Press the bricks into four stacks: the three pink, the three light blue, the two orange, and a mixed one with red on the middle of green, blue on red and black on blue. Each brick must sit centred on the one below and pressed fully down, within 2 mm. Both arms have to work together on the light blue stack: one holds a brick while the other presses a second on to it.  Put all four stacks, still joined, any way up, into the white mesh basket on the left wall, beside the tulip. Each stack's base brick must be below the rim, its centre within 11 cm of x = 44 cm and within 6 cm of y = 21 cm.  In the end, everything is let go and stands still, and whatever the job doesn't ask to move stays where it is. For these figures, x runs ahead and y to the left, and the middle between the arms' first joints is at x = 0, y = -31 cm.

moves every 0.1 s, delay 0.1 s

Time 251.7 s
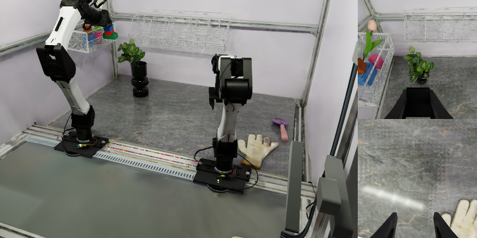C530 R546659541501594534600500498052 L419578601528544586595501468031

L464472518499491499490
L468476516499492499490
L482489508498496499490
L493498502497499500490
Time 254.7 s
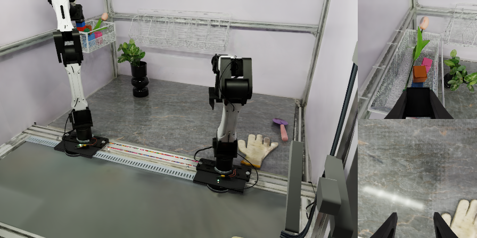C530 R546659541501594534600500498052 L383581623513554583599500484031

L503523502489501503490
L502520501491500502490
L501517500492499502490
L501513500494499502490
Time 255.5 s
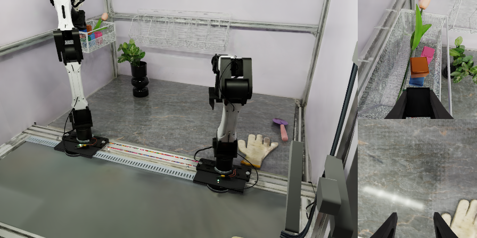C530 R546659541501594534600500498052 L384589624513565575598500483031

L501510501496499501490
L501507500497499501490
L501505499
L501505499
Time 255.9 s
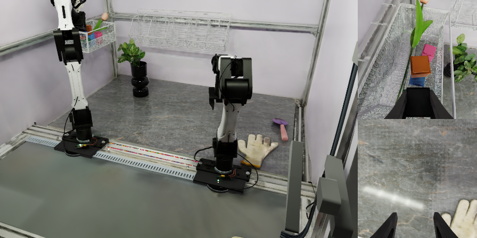C530 R546659541501594534600500498052 L383591625513567573599500483031

L502505499
L502505499
L502505499
L501503499
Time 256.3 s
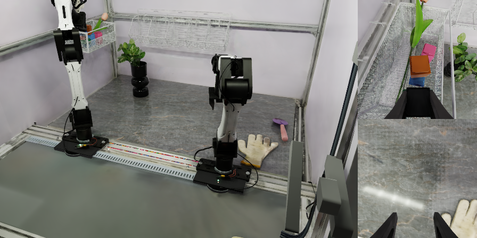C530 R546659541501594534600500498052 L384592625512567573599501483031

hold
hold
hold
hold
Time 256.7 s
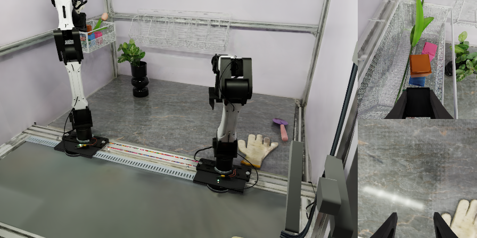C530 R546659541501594534600500498052 L384593625512568572599501483031

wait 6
L500499499500500500514
L500499499500500500512
L500498499500500500509
hold
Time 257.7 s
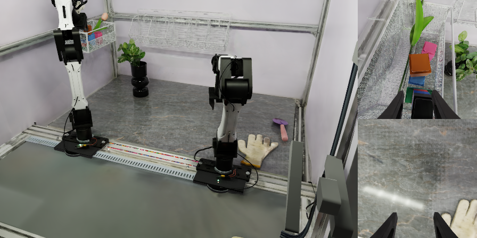C530 R546659541501594534600500498052 L384593625512569572599501483042

L500498500
hold
L499494500503501499500
L499489498506501499500
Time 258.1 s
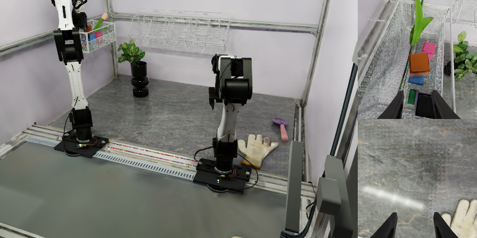C530 R546659541501594534600500498052 L384592624512568572599501483042

L500476496511499498500
L502465494516498497500
L511468485514498498500
L520477478510500498500
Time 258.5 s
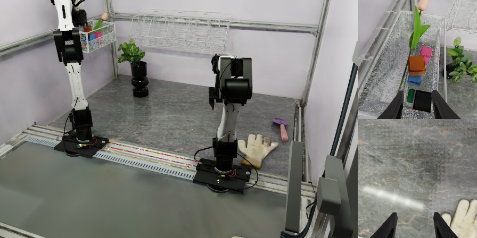C530 R546659541501594534600500498052 L385586622512562577599501484042

L523488479506501498500
L525496479502501499500
L524503479500500500500
L522506480498500500500
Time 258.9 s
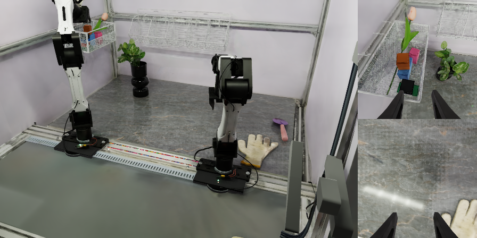C530 R546659541501594534600500498052 L393581612514557581598501483042

L518507481
L513506484498498500500
L510509487497498500500
L508510491496498500500
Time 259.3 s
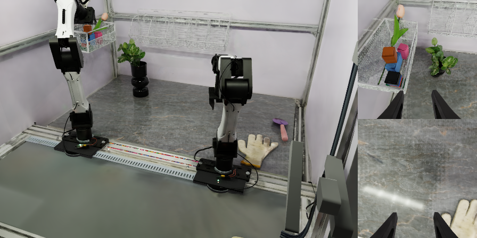C530 R546659541501594534600500498052 L402581604516556581598501480042

L504510496496498500500
L502510497496498501500
L502510497497498501500
L503509496497498501500
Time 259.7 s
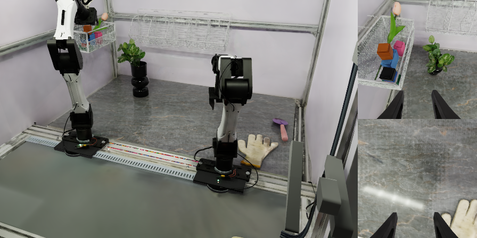C530 R546659541501594534600500498052 L404581602516557580598501480042

L503508495497499500500
L503506495
L503507496
L502507498
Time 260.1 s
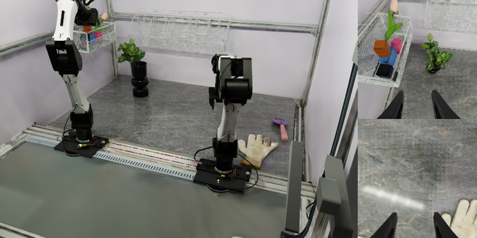C530 R546659541501594534600500498052 L405582600516558580598500480042

L499507500
L498507502498498501500
L498508503
L498507503
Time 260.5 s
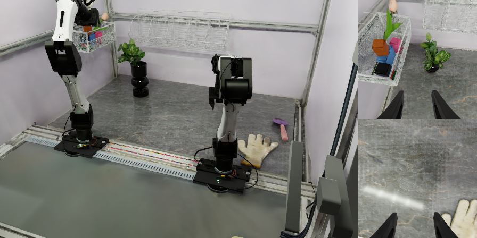C530 R546659541501594534600500498052 L406582599516558580598500480042

L498507503
L498505503
L499503503
L499501502
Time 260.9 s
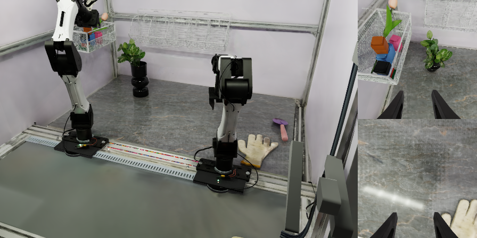C530 R546659541501594534600500498052 L406583599515560579598500481042

L500499502
L500499502
L500499502
L500499502
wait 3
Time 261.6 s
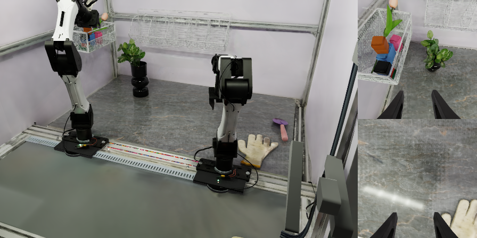C530 R546659541501594534600500498052 L406583599515560579598501481042

hold
hold
hold
hold
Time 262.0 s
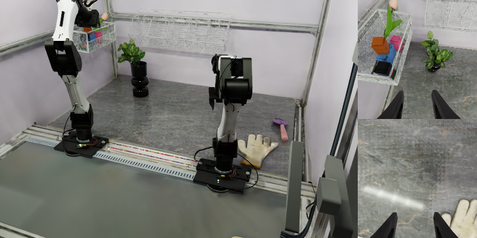C530 R546659541501594534600500498052 L406583599515559579598501481042

hold
hold
hold
hold
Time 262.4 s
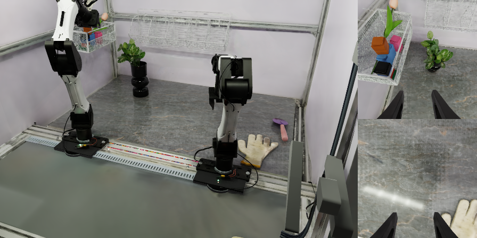C530 R546659541501594534600500498052 L406583600515560579598501481042

hold
hold
hold
hold
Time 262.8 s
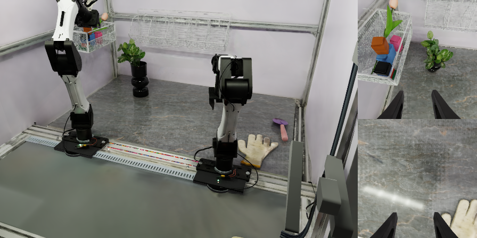C530 R546659541501594534600500498052 L406583600515560579598501481042

done
